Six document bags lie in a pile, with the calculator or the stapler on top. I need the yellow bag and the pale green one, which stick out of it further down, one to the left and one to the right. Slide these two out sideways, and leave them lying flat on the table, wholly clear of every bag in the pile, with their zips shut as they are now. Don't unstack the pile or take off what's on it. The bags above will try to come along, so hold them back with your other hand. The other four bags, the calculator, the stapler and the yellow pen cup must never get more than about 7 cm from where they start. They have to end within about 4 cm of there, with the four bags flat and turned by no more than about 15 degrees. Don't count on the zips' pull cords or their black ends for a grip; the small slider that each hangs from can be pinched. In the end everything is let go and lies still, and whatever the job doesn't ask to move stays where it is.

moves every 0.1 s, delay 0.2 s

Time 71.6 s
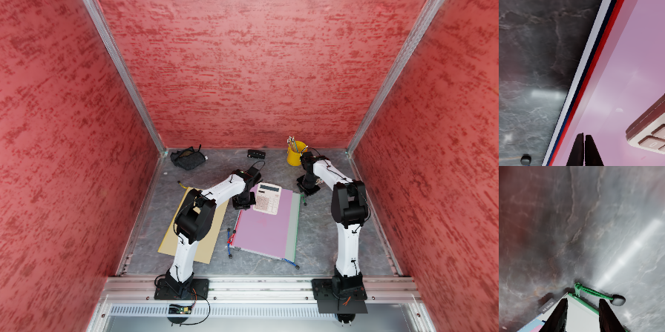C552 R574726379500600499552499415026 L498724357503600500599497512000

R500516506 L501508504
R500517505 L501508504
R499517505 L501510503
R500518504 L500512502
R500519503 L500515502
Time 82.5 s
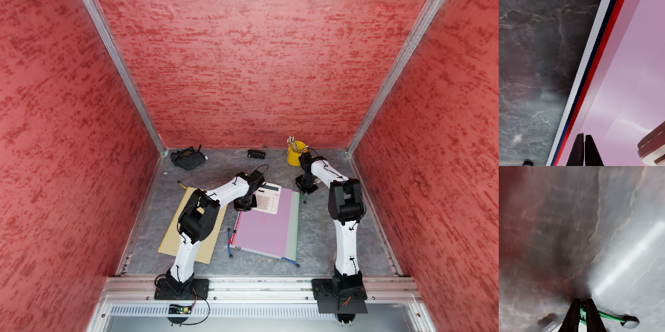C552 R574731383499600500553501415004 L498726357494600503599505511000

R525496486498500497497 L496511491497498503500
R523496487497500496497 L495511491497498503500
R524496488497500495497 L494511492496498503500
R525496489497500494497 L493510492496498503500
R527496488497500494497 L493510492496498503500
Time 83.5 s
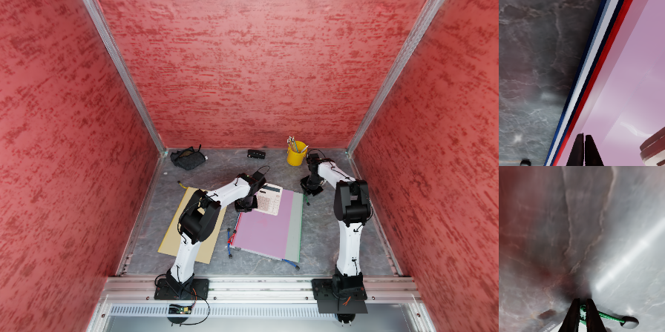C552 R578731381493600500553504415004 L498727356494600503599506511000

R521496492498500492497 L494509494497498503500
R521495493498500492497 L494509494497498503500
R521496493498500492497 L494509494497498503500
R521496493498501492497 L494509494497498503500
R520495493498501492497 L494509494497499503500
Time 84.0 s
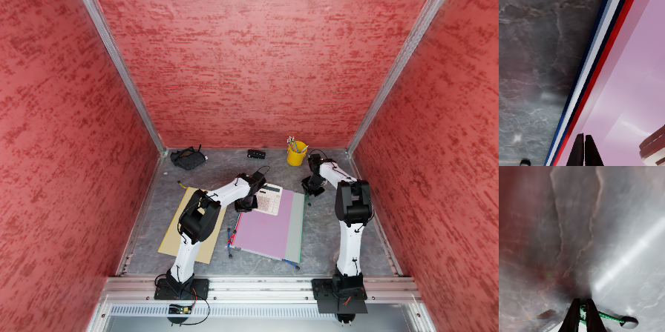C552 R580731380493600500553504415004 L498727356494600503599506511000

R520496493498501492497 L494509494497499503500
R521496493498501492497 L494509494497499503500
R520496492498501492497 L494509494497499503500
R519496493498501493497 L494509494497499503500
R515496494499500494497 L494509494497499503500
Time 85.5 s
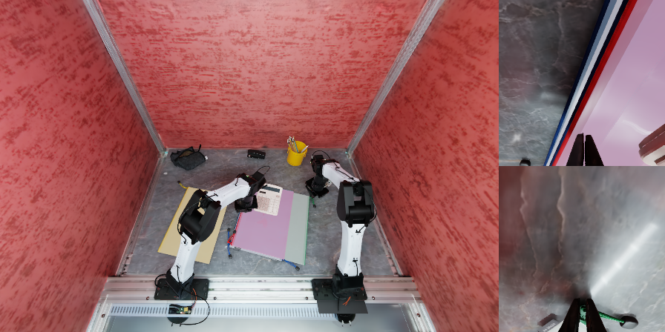C552 R586731378500600498552498415004 L498727356493600503599506512000

R497496502 L495509494497499503500
R497496502 L495509494497499503500
R497496502 L495509494497499503500
R497496502 L495509494497499503500
R497497503 L495509494497499503500
R497498503 L495509494497499503500
R497498503 L494509494497499503500
R497498503 L495509494497500503500
R504498504 L495509494497500503500
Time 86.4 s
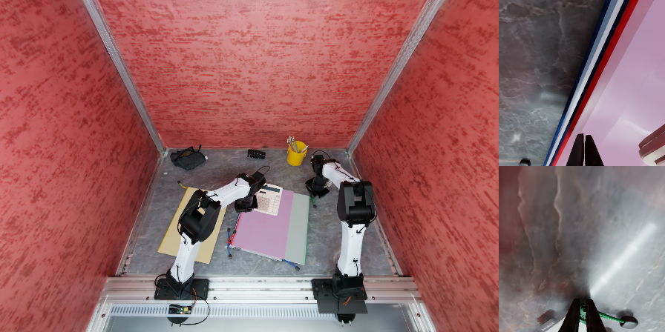C552 R586730378500600497552498415004 L498727356493600503599506513000

R511499504 L495509494497500503500
R525499504 L495509494497499503500
R537499505 L495509494497499503500
R545499505 L495509494497500503500
R547499506 L495509494497500503500
R545497507501498496497 L495509495497500503500
R544497509500497492497 L495509495497500502500
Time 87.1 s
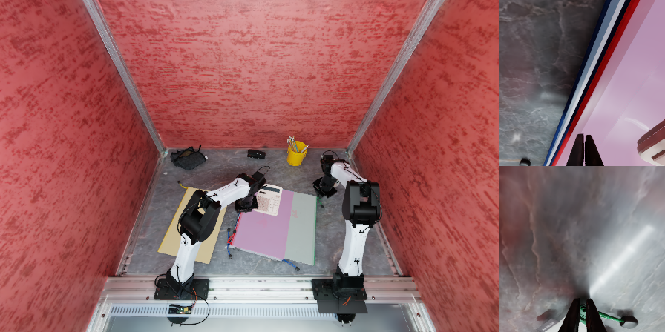C552 R597730377499600497552498415004 L498727356493600503599506513000

R545497510499494486497 L495509495497500502500
R547499510498492481497 L495509495497500502500
R548502509497491478497 L495509494497500503500
R546504507496492478497 L495509494497500503500
R539505507497493481497 L495509495497500502500
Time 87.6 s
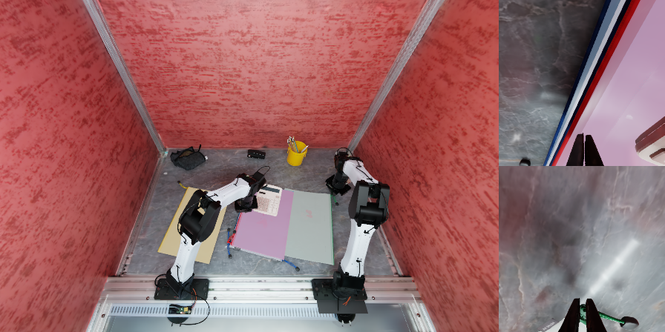C552 R613725378511599497556491417004 L498727356493600503599506513000

R533506508497494483497 L495509495497499502500
R528507509498495484497 L495509494497500503500
R525507511500496486497 L495509494497500503500
R522507512501497488497 L495509495497499502500
R519509511501498490497 L495509495497500502500
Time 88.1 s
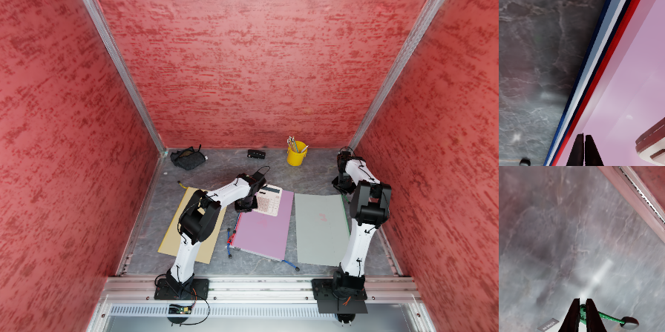C552 R625722377533594494560474424004 L498727356493600503599506513000

R517510510501498491497 L495509495497500503500
R516511509501498491497 L495509495497500502500
R516512509501498491497 L495509495497500502500
R515513508501499491497 L495509495497500502500
R512512508502500493497 L495509494497500503500
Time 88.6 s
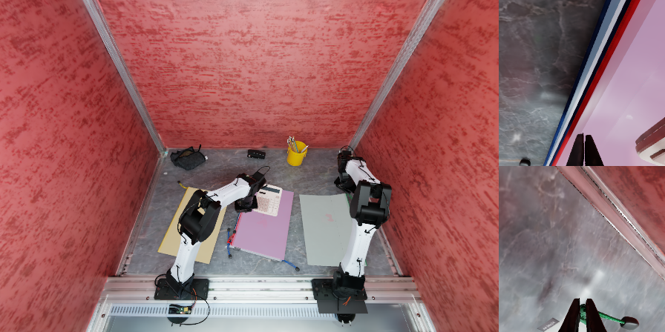C552 R630721378543590495560467427004 L498727356493600503599506513000

R509512508502500495497 L495509494497500503500
R506512508502501497497 L495509495497499502500
R505511508502501498497 L495509495497500502500
R504511507502501498497 L495508495497500502500
R504511507502501498497 L495509495497500502500
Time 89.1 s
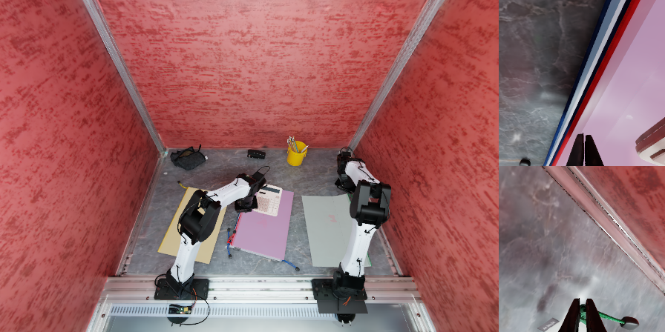C552 R632722378548588495560463429004 L498727356493600503599506513000

R503511506 L495509494497500503500
R502511504 L495509494497500503500
R501508501 L495509495497499502500
R500503500 L495509495497500502500
L495509495497500503500
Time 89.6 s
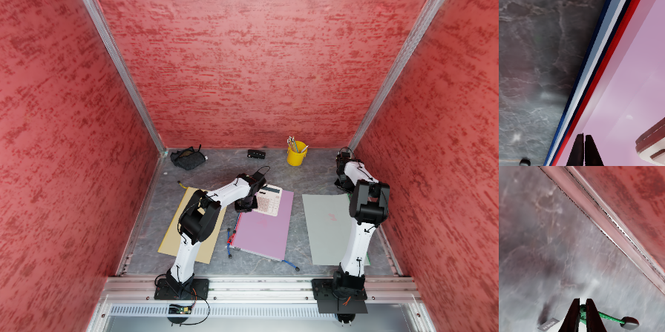C552 R633724380550587496559463428004 L498727356493600503599506513000

L495509494497500502500
L495508495497500502500
R500503500 L495502495497500502500
R500508500 L495497495497500503500
R500508500500501501515 L495486494497500503500
R500507500500500501515 L495475495497499502500
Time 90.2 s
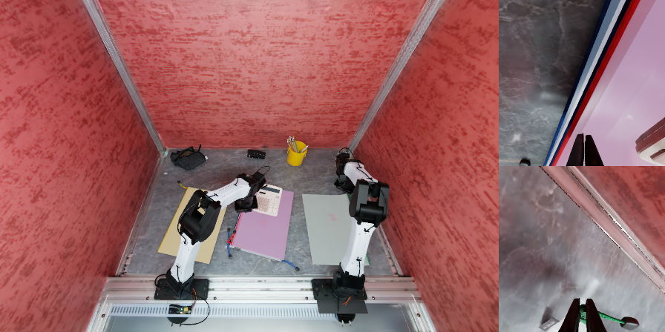C552 R633725380550587496559463428004 L498727356493600503599506513000

R499498500500500501521 L496465497498500502515
R498490500501500500510 L500456503501500499515
R494477500501500500514 L499452505502500498527
R489465500501500500510 L495451504503500498516
R483453501502500500514 L492449504503500498524
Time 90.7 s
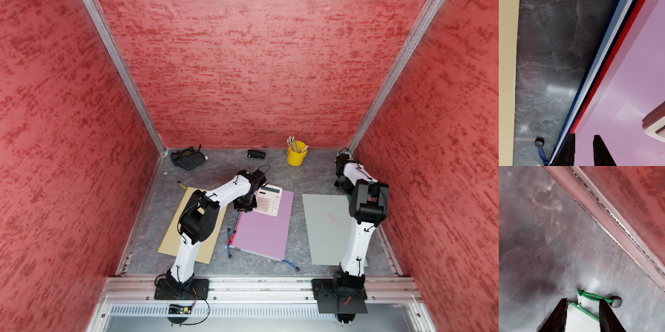C552 R633726379549587495559463428029 L496721353489599498599511512018

R479444501503500500510 L488447504504500497516
R475444500503499500505 L486448506505500496508
R474447498 L485449506505500496500
R482460496 L490457506506501496500
R489472496 L496466506506501496500
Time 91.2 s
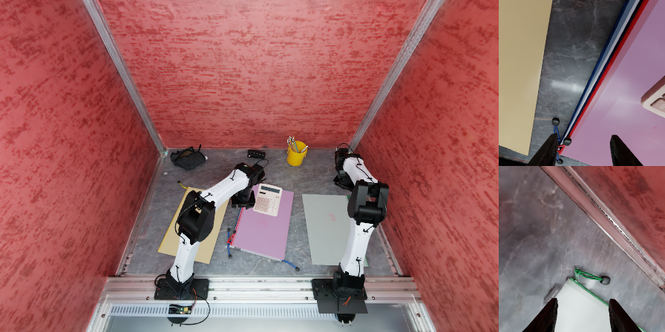C552 R629716380549587494558462428045 L493712353487599495598514513046

R494479496 L499472505506502496500
R495480499 L500474506507501495500
R496480501504500500500 L501474507507501495500
R496480502504500500500 L501474508507501495500
R496482503504499500500 L501476507507501495500
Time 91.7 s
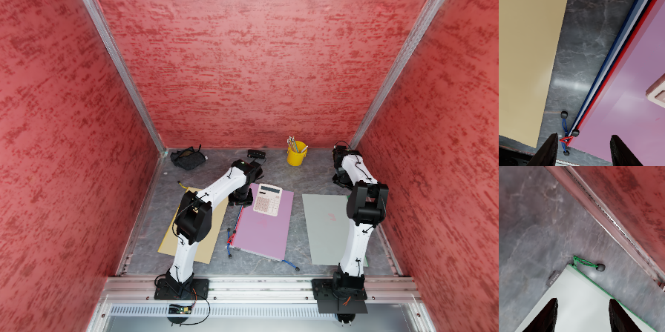C552 R626712378549587492558461428045 L491708352486599494598514512046

R496486503504499500500 L500484506505500497500
R497494501 L499494503
R498501501 L500501502
R499504500 L500504501
R499505500 L500504501
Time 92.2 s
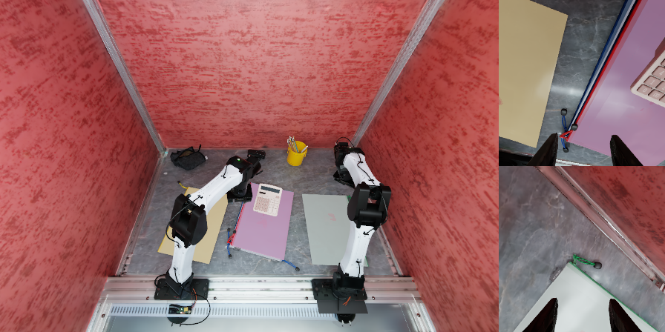C552 R625706379550587497558464427045 L491701354491600501599508513046

R499505500 L500504501
R500505500 L500504501
R499505500 L500504501
R500505500 L500504500
R500504500 L500504500
R500504500 L500504500
R500504500 L500503500
R500504500 L500502500
R500503500
R500503500
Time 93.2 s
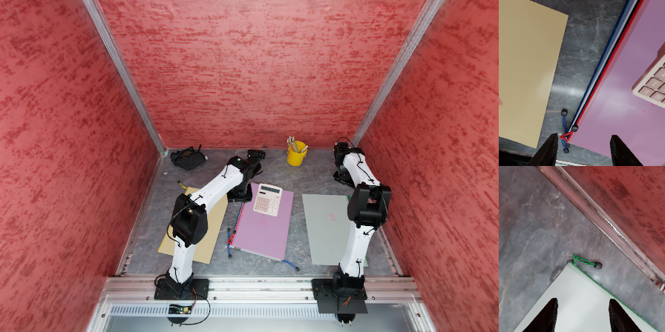C552 R625706379550587497558464427045 L491702354491600500599509513046

R500503500
R500503500
R500503500
R500503500
R500503500
R500502499
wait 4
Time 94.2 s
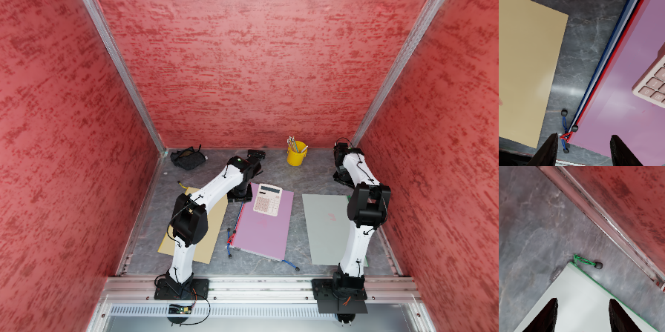C552 R625707379549587496558464427045 L491702354491600500599509513046

hold
hold
hold
hold
hold
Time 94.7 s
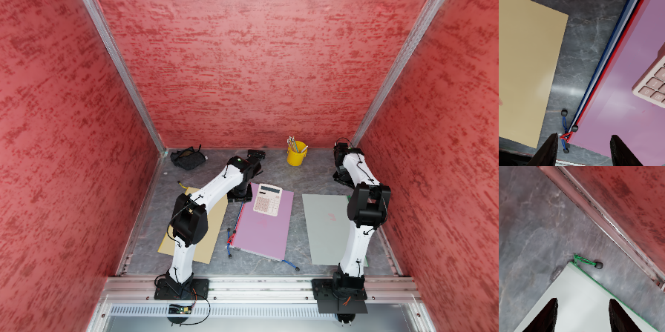C552 R625707379549587496558464427045 L491702354491600500599509513046

hold
hold
hold
hold
hold
